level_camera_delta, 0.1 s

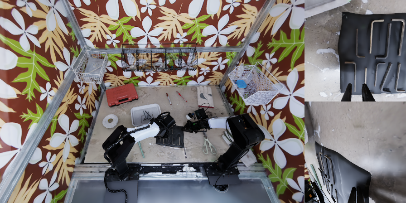R 216 875 403, -69 72 9, 72 69 -8, 0. L 46 831 344, 7 97 24, 99 -4 -13, 16. Camera 892, -1 79 61, 100 2 0

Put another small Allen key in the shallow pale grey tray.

R509522494496501492500 L499525497495501505501
